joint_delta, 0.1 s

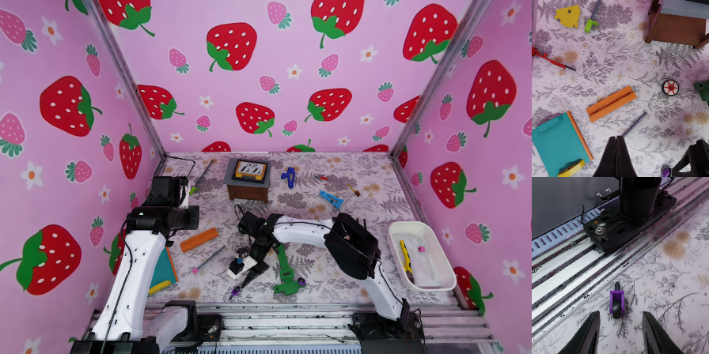R joints 58 127 91 -42 -51 -75, 127 150 60, -59 55 -60, 67 74 1, 41. L joints -1 61 65 -62 0 -1, 265 301 222, 51 0 -86, 0 -100 0, 0. Camera -122 61 885, 64 0 -77, -1 -100 -1

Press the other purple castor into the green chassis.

R500502501497502501501
